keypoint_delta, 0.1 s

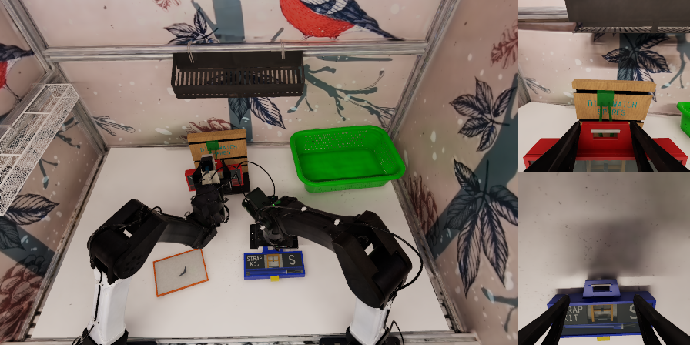R 34 823 405, 0 97 22, 100 0 0, 82. L -153 695 604, -13 -5 99, 99 -3 12, 63. Camera 876, -1 77 63, 100 1 0

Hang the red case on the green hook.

R500500500 L500495487464520495545514506
